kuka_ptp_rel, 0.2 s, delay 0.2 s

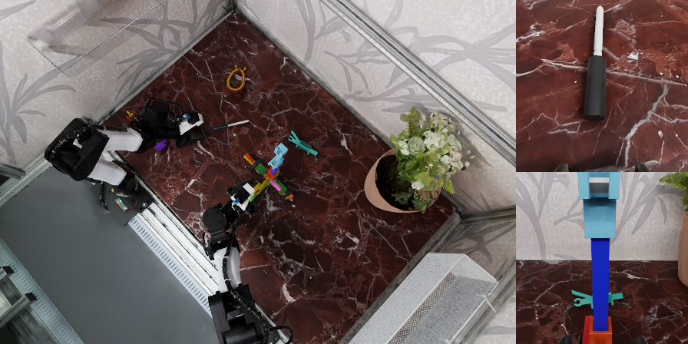R joints 63 98 39 53 62 6, 308 -29 184, 100 2 -5, 2 -100 -2, 36. L joints 12 86 17 25 33 24, 311 271 25, 70 -42 -58, -48 -87 6, 39. Camera 179 -152 1166, 15 15 -98, 71 -70 0

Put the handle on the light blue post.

R: GRIP(36.2)
L: PTP_REL {A1 -0.14, A2 -0.17, A3 -0.12, A4 0.15, A5 -0.29, A6 0.00}
L: GRIP(40.1)
